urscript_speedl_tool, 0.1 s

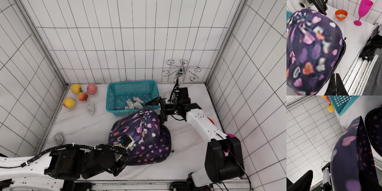R 27 643 438, -95 29 9, 21 86 -47, 77. L -62 621 217, 64 61 47, 60 -2 -80, 0. Camera 887, 0 76 64, 100 0 0

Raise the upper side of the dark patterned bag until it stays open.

speedl(in_tool([-0.102, -0.132, 0.087, 0.08, 0.10, -0.55]), a=5) # right
rq_move(37) # right
speedl(in_tool([0.007, -0.123, -0.155, -0.32, 0.04, 0.30]), a=5) # left
rq_move(255) # left
